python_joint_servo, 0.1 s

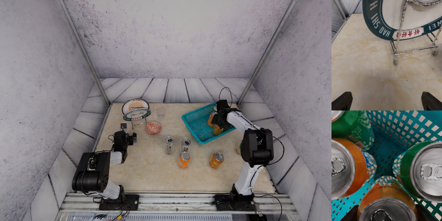R joints 4 111 86 -44 14 31, 450 -319 103, 36 -22 -91, -51 -86 0, 65. L joints 1 88 24 35 -5 0, 384 325 81, 87 9 -48, 8 -100 -6, 88. Camera -125 53 898, 66 1 -75, 0 -100 -1
right.servo_j([0.068, 1.936, 1.503, -0.774, 0.240, 0.542])
right.gripper.move(0.065)
left.servo_j([0.012, 1.533, 0.421, 0.603, -0.089, 0.008])
left.gripper.move(0.088)

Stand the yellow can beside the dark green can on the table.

right.servo_j([0.077, 1.891, 1.737, -1.025, 0.237, 0.527])
right.gripper.move(0.060)
